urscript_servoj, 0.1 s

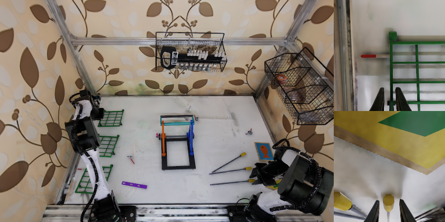R joints -36 84 38 -56 -13 47, 146 -360 19, -4 31 -95, -100 -9 2, 27. L joints 20 142 123 -54 7 18, 523 483 37, 33 -1 -94, 2 -100 1, 16. Camera -130 63 898, 63 0 -77, 0 -100 0
servoj([-0.6220, 1.4595, 0.6567, -0.9845, -0.2255, 0.8287]) # right
rq_move(180) # right
servoj([0.3545, 2.4780, 2.1408, -0.9340, 0.1236, 0.3186]) # left
rq_move(213) # left

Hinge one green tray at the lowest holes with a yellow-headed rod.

servoj([-0.6158, 1.4593, 0.6353, -0.9610, -0.2387, 0.8403]) # right
rq_move(179) # right
servoj([0.3500, 2.4823, 2.1291, -0.9180, 0.1210, 0.3148]) # left
rq_move(214) # left
